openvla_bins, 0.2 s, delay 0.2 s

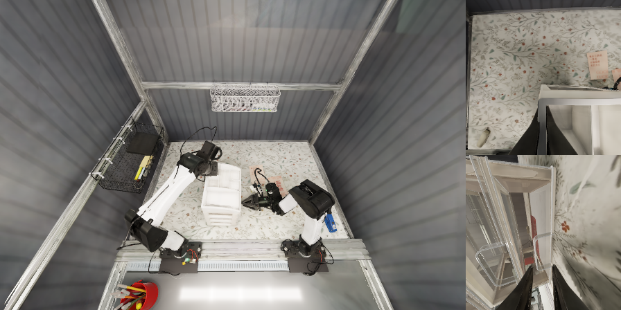R 66 282 876, -95 19 27, 33 61 72, 25. L -122 74 769, 0 16 99, 100 4 -1, 9. Camera 894, 0 -63 -78

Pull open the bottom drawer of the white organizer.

128 128 128 128 128 128 69 128 128 128 128 128 128 0
